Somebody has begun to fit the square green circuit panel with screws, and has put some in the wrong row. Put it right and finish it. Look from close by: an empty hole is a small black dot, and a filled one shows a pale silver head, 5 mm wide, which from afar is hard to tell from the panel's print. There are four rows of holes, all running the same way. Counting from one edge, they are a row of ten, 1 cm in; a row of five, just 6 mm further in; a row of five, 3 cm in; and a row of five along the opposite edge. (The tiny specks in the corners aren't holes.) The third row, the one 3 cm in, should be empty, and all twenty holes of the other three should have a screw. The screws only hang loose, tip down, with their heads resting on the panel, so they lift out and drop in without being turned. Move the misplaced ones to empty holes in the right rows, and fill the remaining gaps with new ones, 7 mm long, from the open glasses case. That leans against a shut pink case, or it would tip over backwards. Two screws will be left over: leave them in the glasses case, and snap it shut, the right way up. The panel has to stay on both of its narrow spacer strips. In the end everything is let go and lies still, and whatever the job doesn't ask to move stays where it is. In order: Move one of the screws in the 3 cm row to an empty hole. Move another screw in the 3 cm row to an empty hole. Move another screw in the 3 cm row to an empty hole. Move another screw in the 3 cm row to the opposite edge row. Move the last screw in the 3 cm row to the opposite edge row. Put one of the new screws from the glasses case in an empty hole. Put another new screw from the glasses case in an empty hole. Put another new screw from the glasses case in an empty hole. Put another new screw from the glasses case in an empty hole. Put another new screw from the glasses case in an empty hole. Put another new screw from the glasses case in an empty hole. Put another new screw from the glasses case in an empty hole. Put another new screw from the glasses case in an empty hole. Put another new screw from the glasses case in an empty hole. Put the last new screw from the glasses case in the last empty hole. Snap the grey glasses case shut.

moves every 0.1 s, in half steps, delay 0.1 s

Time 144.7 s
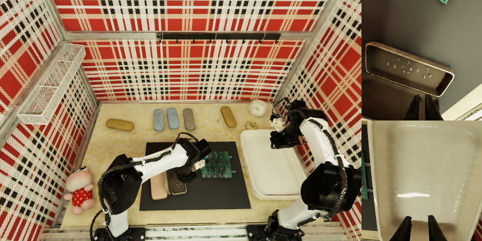C550 R612681369498599515599500513019 L509701340491599506545510411009

L484532497474548516500
L485538495476542513500
L486536493480532510500
L487532494484520506500
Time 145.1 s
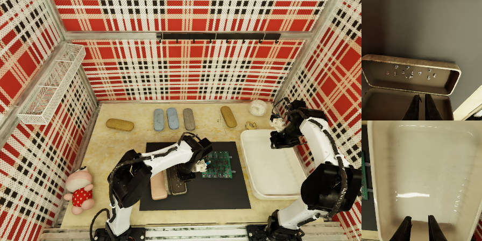C550 R612681369498599515599500513019 L508705341484599500524504403009

L491528496489512504500
L491528496490506502500
L494532495491504500500
L492536494490504502500
